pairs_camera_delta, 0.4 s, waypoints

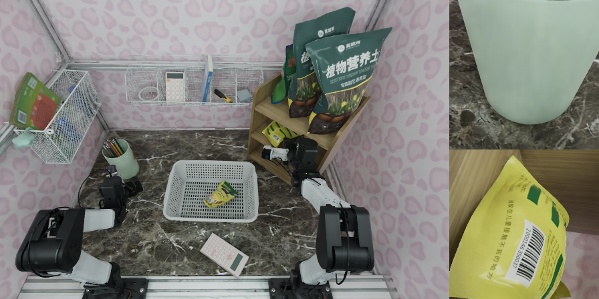R 242 -34 895, -10 -55 83, -3 -83 -56, 4. L -421 134 942, -29 -35 89, 93 -31 19, 94. Camera 883, 0 -63 -77

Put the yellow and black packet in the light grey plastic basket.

R: position x=+0 y=-2 z=-10 rotation rx=+0.4 ry=+0.1 rz=-0.3 grip=-4 | L: position x=+0 y=+0 z=+0
